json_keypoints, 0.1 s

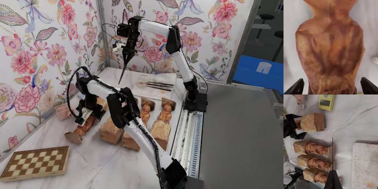R 422 -248 234, 15 47 -87, -8 -87 -49, 2. L 503 73 38, 22 0 -97, 97 1 22, 95. Camera 11 595 675, 28 -75 -59, -94 -34 -1
{"right": {"points": [403.2, -304.4, 337.7, 422.5, -238.2, 238.9, 420.8, -256.9, 228.4]}, "left": {"points": [476.1, 72.7, 155.0, 558.7, 73.0, 50.8, 447.0, 72.3, 25.3]}}

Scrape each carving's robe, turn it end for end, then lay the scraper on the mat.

{"right": {"points": [403.1, -304.4, 337.8, 422.3, -239.0, 238.5, 420.8, -256.4, 228.8]}, "left": {"points": [479.1, 74.4, 148.2, 561.7, 76.2, 43.9, 449.4, 75.4, 18.4]}}
